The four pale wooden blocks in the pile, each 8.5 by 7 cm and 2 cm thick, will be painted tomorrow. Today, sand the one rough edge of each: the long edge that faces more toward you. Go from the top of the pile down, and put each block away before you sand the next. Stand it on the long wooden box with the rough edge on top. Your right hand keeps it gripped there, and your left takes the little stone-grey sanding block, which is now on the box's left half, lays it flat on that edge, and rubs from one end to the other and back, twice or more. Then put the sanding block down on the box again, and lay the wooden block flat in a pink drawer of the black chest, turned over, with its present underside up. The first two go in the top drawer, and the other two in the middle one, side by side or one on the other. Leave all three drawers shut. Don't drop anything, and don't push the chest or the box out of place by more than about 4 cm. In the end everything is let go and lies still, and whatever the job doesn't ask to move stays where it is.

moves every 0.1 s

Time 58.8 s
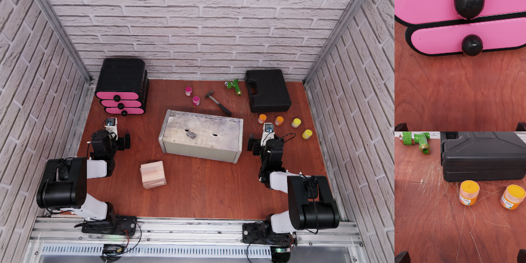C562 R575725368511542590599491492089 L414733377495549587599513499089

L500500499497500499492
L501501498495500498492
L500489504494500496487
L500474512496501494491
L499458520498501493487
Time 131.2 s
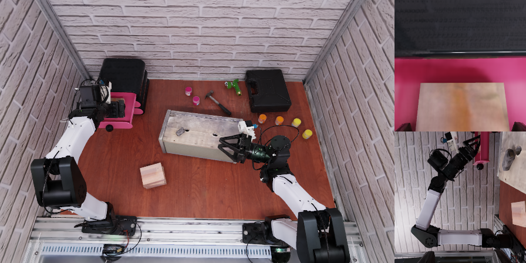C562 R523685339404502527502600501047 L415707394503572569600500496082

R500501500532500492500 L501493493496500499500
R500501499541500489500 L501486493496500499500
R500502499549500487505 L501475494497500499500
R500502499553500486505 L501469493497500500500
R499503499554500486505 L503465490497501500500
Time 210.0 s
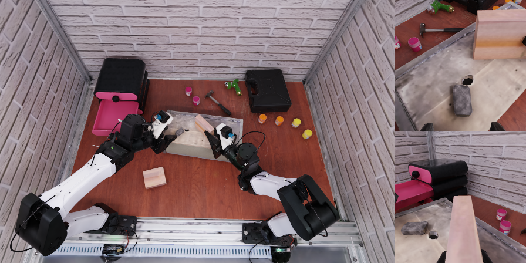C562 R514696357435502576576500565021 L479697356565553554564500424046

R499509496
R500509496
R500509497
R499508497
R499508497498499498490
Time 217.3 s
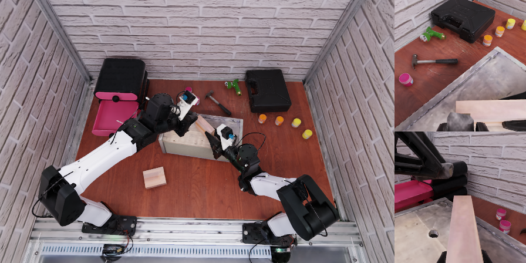C562 R514696357435501576576500565021 L501682365566552554563500423022

R499503500 L502503501
R500502500 L500503501
R500502500 L499503500
R499503500 L499504500
R499503500 L499504500
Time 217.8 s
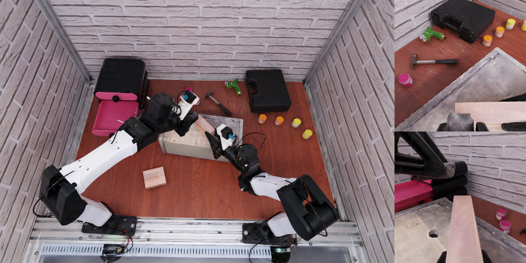C562 R514696357435501576576500565021 L501682365566552554564500423022

R500502500 L500504500
R500503500 L500503500
R499503500
R499502500
R499502500
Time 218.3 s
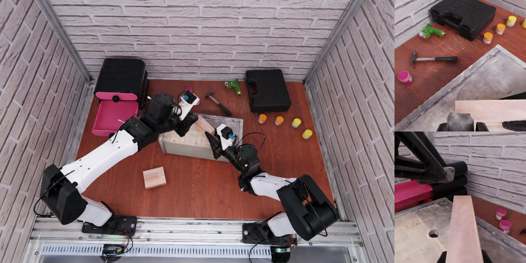C562 R514696357435501576576500565021 L501683365565554554564499423022

R500503500
R500502500
R499502500 L504500504
R499502500 L508501509501500500490
R499502500 L512505513
R500502500 L514510515501499499490
R500503500 L510512511
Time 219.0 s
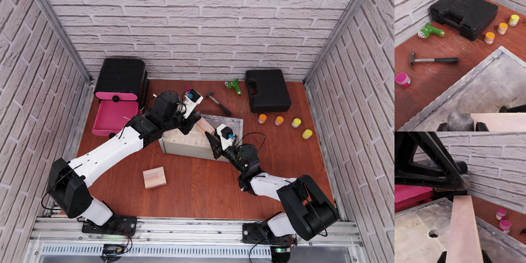C562 R514696357435501576576500565021 L505686369564555553564499423022

R499502500 L507512507502500498490
R499502500 L502509504503500498490
R499502500 L500513501501499499490
R499502500 L502513496
R499502500 L505510492500498500490
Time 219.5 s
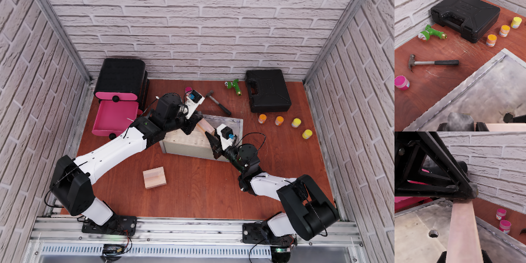C562 R514696357435501576576500565021 L506688370565553555565500424022

R499502500 L512510483
R499503499 L518510475499498501490
R499502500 L523510467
R499502499 L524511464
R499502499 L518511469497501501490
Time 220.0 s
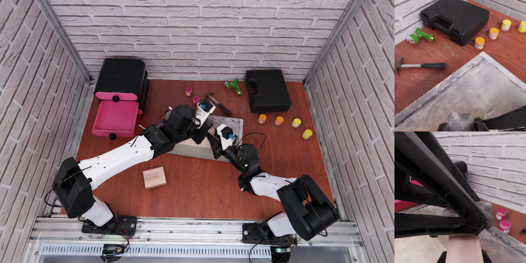C562 R514696357435501576576500565021 L516688360565551556565501424022

R499502500 L512511475497502502490
R499502500 L503511486498501502490
R499502500 L498511492
R499502499 L494511497498502502490
R499502499 L490511501498503502490
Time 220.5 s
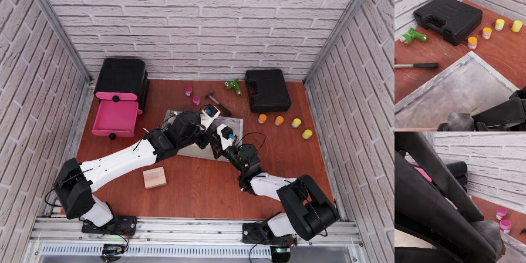C562 R514696357435501576576500565021 L519688357565552556565501424022

R499502500 L482511510498503502490
R499502500 L475511517498504502490
R499502500 L468511526498502503490
R499502499 L465511528499501503490
R499502499 L470511523499500503490
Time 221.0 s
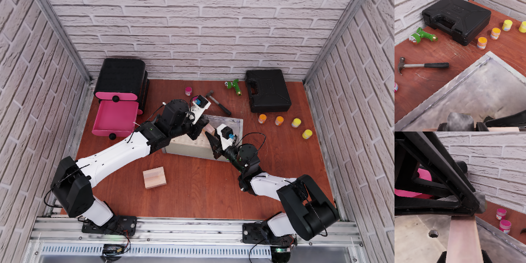C562 R514696357435501576576500565021 L510688366566551555564499424022

R499502500 L476511518499500503490
R499502500 L486510508499501503490
R499502499 L493510502499502502490
R499502500 L499510496498501502490
R499502500 L503510492498499502490
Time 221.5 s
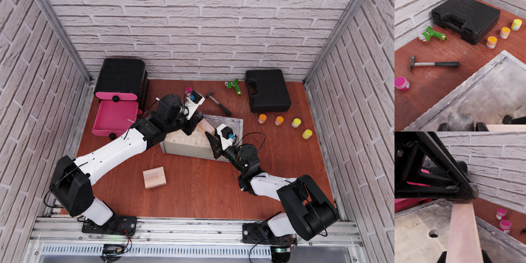C562 R514696357435501576576500565021 L506688370565552556566500425022

R499502499 L511510483
R499502500 L517510475498498502490
R499502500 L523510467
R499502499 L523511466498500502490
R499502499 L516511472498500502490
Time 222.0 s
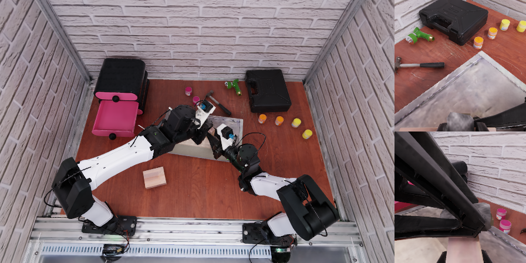C562 R514696357435501576576501565021 L515688361565552556565500424022

R499502499 L511511478498501502490
R499502499 L503511487
R499502500 L498511494
R499502499 L492510501498500502490
R499503500 L489510505498502502490
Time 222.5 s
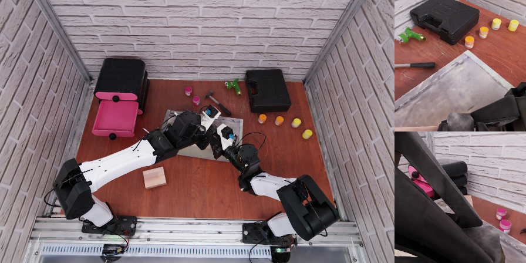C562 R514696357435501576576501565021 L519688356566552554563500423022

R499502499 L481511513498502502490
R499502499 L474511522499502502490
R499502499 L467511528499501503490
R499502499 L466511528499501503490
R499503499 L472511522499501503490
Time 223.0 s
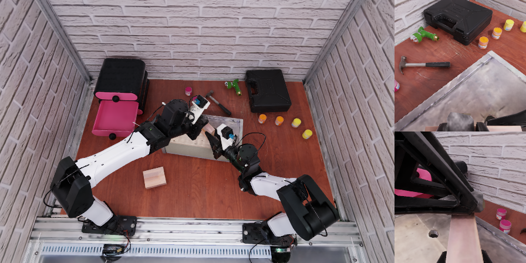C562 R514696357435501576576501565021 L510688366566552555565499424022

R499502499 L478510517499501503490
R499502499 L487510508499501503490
R499502499 L493510503499502503490
R499502499 L499510497499500502490
R499502499 L502510494499499502490
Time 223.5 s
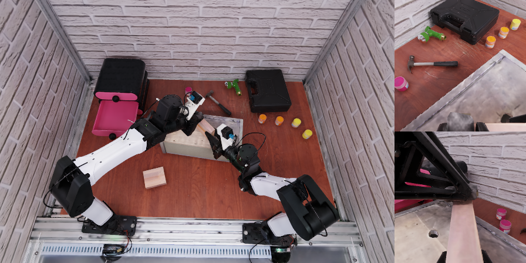C562 R514696357435501576576501565021 L507688369565552556565500424022

R499502499 L510510485498498502490
R499503499 L517510477498498502490
R499502499 L523510469
R499502499 L523510467
R499502499 L517510473498500502490
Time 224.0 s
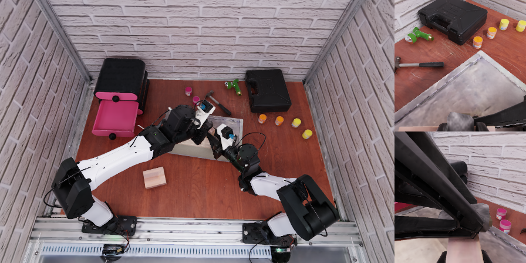C562 R514696357435501576576501565021 L516688359565552555564500424022

R499502499 L512511478498501502490
R499502499 L504511488
R499502499 L499510494
R499502499 L492510502499500502490
R499503499 L488510507499501502490
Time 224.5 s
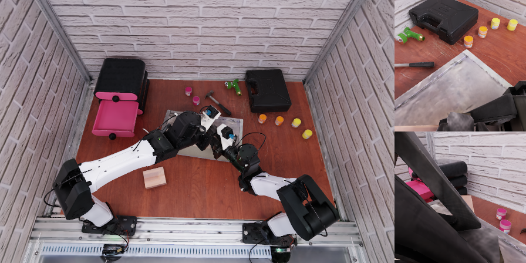C562 R514696357435501576576501565021 L519688355567552554563500422022

R499502499 L481510515499502502490
R499502499 L474510523499502502490
R499502499 L468510528
R499502499 L469511527499502503490
R499503500 L476512518498503503490
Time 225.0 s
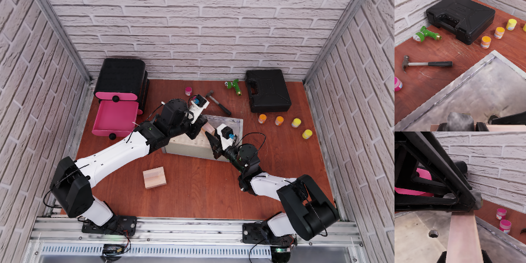C562 R514696357435501576576501565021 L509688367565552556565499424022

R499502499 L481512513498503503490
R499502499 L487507506497502503490
R499502499 L489502502497501504490
R499502499 L484492494499501503490
R499502499 L479483486501502501490
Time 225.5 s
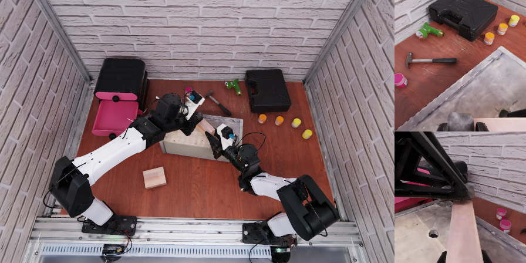C562 R514696357435501576576501565021 L505688368565555553564499423022

R499502499 L469492482503502499490
R499502500499500498490 L462500480506503497490
R499499499 L461525485505502498490
R499497499 L466540493504502498490
R499494499 L479541498503502499490
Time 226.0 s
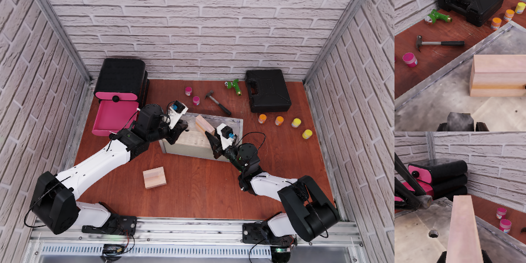C562 R514696357435502576576501565021 L490697363563555555566499425022

R499492499501500499490 L488534499503502498490
R500493499 L497519499504503498490
R500493499 L499516498503503498490
R500493499 L499511499502502499490
R500493499 L499508499
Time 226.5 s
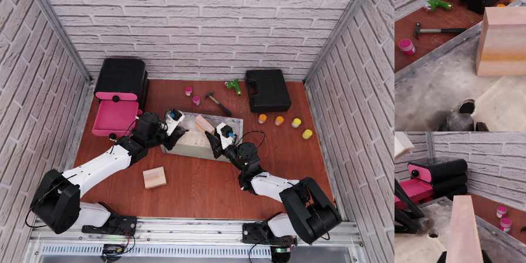C562 R514696357435504576576501565021 L489705363564554555565499424022

R500493499 L498505499
R500493498 L498505499
R500494499 L498505498
R500494499 L497506498
R500494499 L498505498
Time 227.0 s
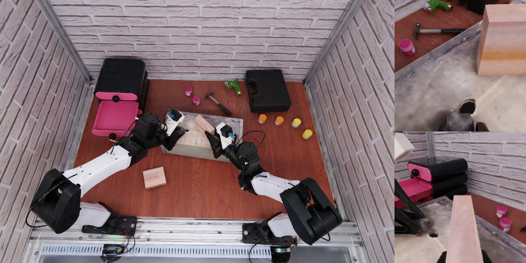C562 R514696357435504576576501565021 L488706363564554555565500424022

R500494499 L499502499
R500495499
R500495499
R500495499
R500495500
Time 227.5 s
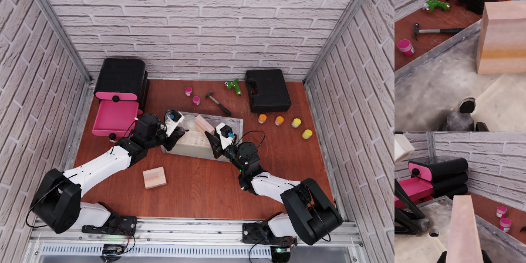C562 R514696357435504576576500565021 L488706363565553554564500423022

R500495500
R500495500
R500495500
R500495500
R500495500
R500495501
R500495501 L499500500500500500524
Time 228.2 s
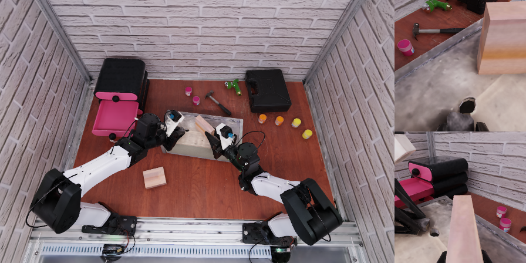C562 R514696357435504576576500565021 L488706363565553554564500423024

R500495501 L499500500499500500524
R500496501 L500500500500500500518
R500497501
R500497501
R500497501
R500497501499500500490 L499499497499501501500
R500498500498500499490 L498499494497501501500
R500489500497500499490 L496493489496503502500
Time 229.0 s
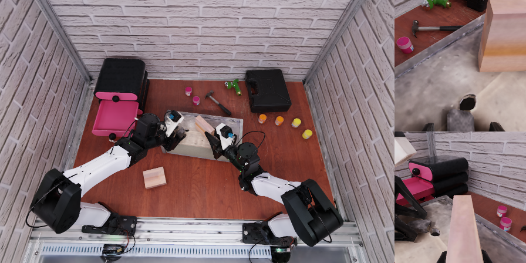C562 R514696356435505576576501565021 L488707362564555553564499423045

R500481500497500500490 L495485485496506503500
R497474499494497505490 L494473478497514504506
R496466499492496512490 L494466473497522505506
R493464497486492521490 L492461466496531506512
R492461494481489530490 L490461460494538508509
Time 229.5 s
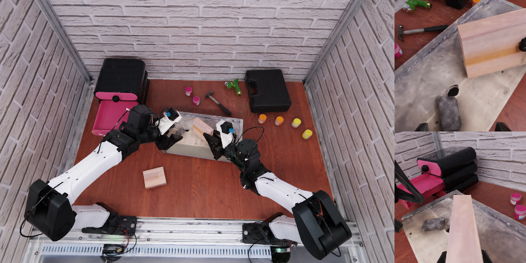C562 R512694354430514570572519567021 L485695356571559539548500412056

R492462493476487534490 L490462457494541509514
R492462492472486537490 L491465456493543509510
R493461491470485536490 L498477459491543511514
R494460491470485535490 L504484462490542511510
R497458493470487533490 L513490468490539510514
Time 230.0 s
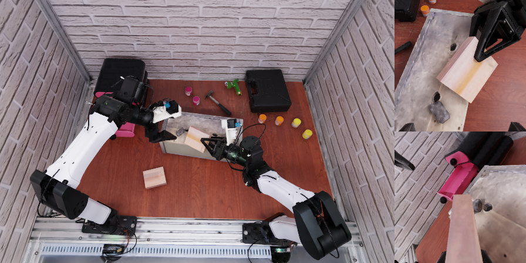C562 R509696348415517550544574550021 L485678350574567505503504400079

R498457495470488531490 L517494472491536509509
R501454497471489529490 L519496478493527506507
R503452498472490527490 L516497485495519504500
R504452500476491524490 L507498486495511502500
R505453501479492521490 L503498488495506501500
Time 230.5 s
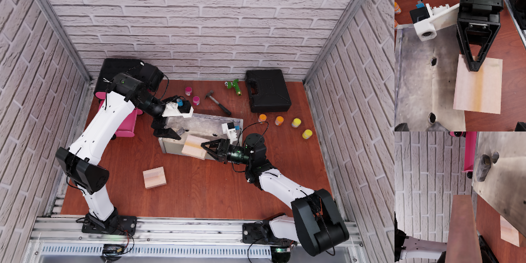C562 R509697342406515531517598506021 L491676349568572487477504403087

R506455507491496517490 L500500488494504501500
R506456512502500513490 L501501489494503501500
R505456516512502510490 L502500491495502500500
R505457517517504508490 L502501491495502500500
R505457518520505507490 L502501493496502500500
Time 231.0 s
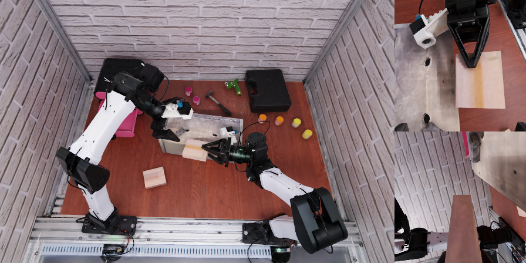C562 R509697339403512521508597479021 L491676347567572483474501403087

R505457519521505507490 L502500495497501500500
R505457520522505506490 L501500498
R504460517521505506490
R502469511518504505490
R501480505514503504490
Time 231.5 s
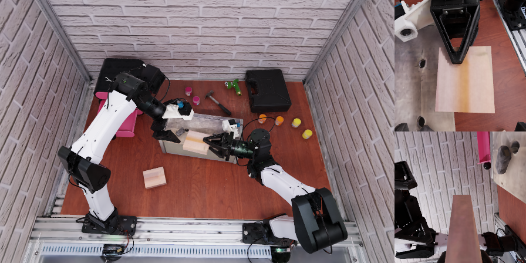C562 R510689343403506524504599489021 L491676346567572481473499404087

R501485503511502503490
R501489502508502502490
R501493502505501501490
R501497501503501500490
hold
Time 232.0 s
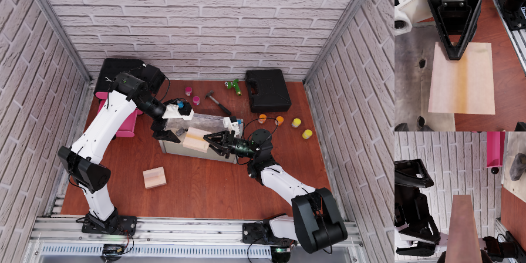C562 R510686344404503526502600497021 L491676346567572481473499404087

hold
hold
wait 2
L505500501500500499500
L510501501501501498500
L520505498500502498500
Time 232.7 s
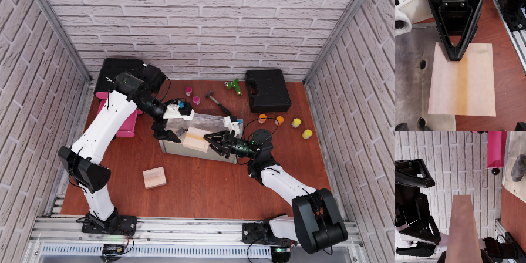C562 R510685344404503526502600498021 L493676346567571481473500404087

L528509496500503497500
L529515495499503498500
L526520497498502499500
L519520499
L515519500
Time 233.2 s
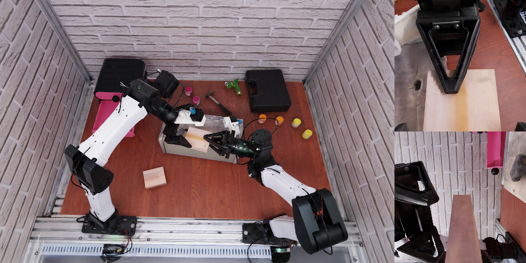C562 R510686344404503526502600498021 L502680343568570478468501405087

L512517499
L511515498499499501500
L508511497
L505508497499500501500
L501506499
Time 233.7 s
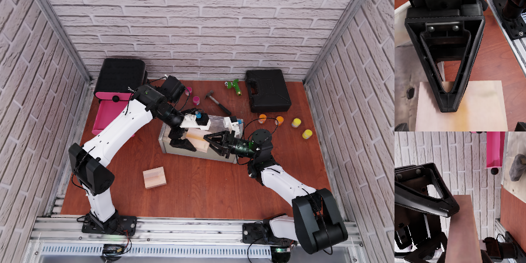C562 R510686344404503526502600497021 L505684341568570476468499405087

L500504500
L500504500
L500504500
L500504500
L500504500
L500504500
L500504499
L499503500
L499502500
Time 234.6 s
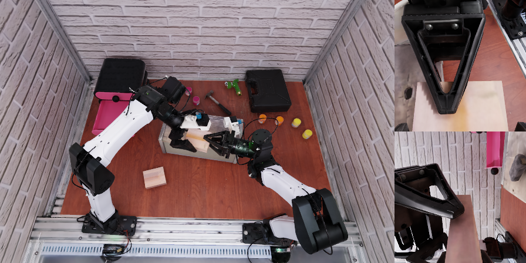C562 R510686344404503526502600497021 L505685341567570476468498405087

hold
hold
L499500501501499501467
L499500500500500500467
L499500500500500500482
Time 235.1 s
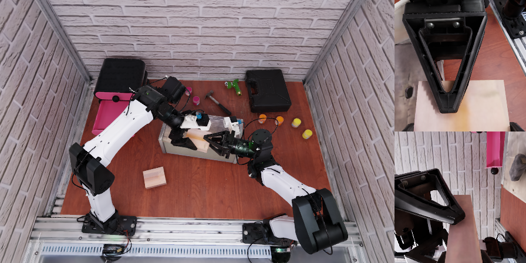C562 R510686344404503526502600497021 L505685341567570476468498405072

L500500500500500500483
L500500500500500500483
R500500500500500500528
R500500500500500500528
R500500500500500500521
R500503500 L501496499
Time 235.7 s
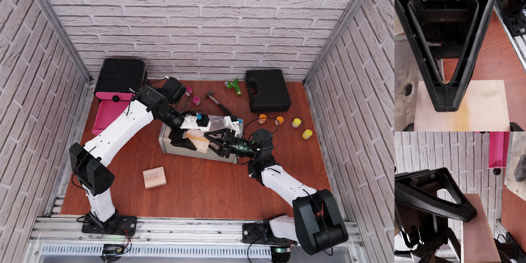C562 R510685344404502526502600499047 L505686341566571477469498405072

R500505501 L501496499
R500505501 L501496499
R500504500 L501496499
R503505498498499500500 L497496499
R506505495498498500500 L493495500
R516505491498497500500 L483495505500499498490
R523505486497496500500 L474494511501496498490
R528505483497496500500 L460494520502486498490
